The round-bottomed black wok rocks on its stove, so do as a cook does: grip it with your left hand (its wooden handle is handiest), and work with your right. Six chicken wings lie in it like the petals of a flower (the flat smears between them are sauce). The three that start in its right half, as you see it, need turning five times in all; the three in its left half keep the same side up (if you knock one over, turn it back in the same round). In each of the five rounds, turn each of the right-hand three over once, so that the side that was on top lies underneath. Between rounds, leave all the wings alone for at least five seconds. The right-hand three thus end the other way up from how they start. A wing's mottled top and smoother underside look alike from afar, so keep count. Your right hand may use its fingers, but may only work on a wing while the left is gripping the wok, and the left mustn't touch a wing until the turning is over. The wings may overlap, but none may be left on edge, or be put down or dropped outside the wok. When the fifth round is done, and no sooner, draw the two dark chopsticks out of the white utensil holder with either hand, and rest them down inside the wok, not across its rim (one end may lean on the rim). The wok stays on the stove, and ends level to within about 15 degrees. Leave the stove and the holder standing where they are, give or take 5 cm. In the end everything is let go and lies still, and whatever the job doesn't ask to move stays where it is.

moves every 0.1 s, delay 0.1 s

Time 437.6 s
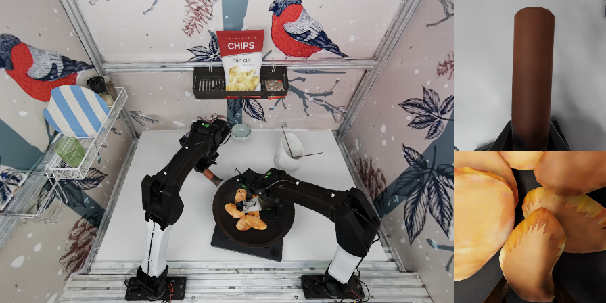C550 R538703338518598511498489599039 L468680376472594519560502580031

R503502505502502499510
R503502504
R503502503
R504502503
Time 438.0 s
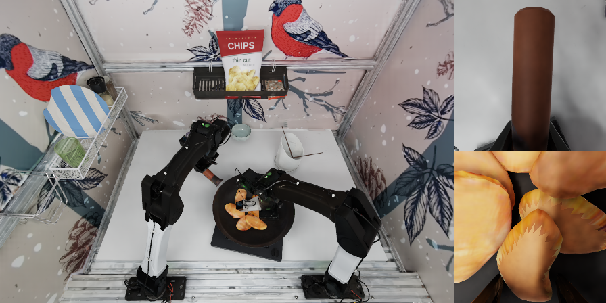C550 R538703339517598513498487599054 L468680376472594519560502580031

R502499501
R500495500
R497487499
R493479497
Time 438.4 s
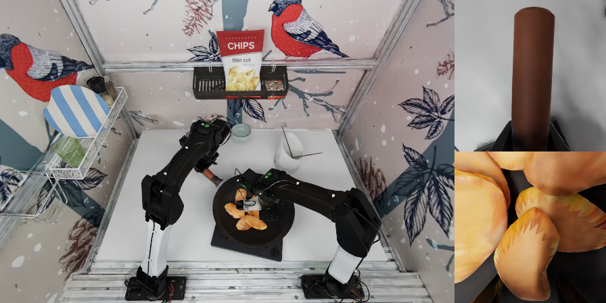C550 R538703339518597513500486599054 L468680376472594519560502580031

R494480499
R496487497
R500496495
R500498496
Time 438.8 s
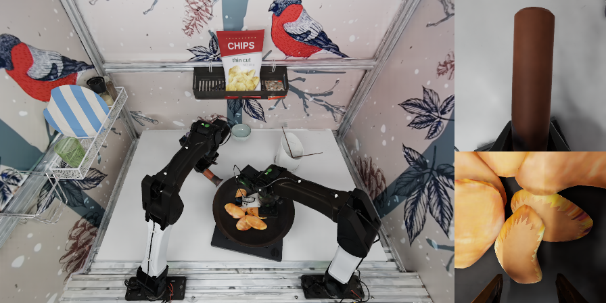C550 R537698339517597514501485599054 L468680376472594519560502580031

R498498497
R498498497
R497498498
R498498500
